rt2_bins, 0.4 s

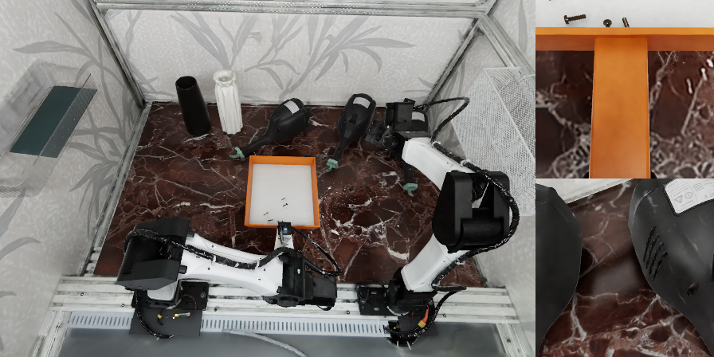R 473 -336 136, 67 -31 -67, -42 -91 -1, 89. L 91 6 83, 61 1 -79, 1 -100 -1, 28. Camera -128 41 832, 53 1 -85, 3 -100 0

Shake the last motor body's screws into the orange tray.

0 97 72 141 127 117 145 10 128 128 128 128 128 128 255
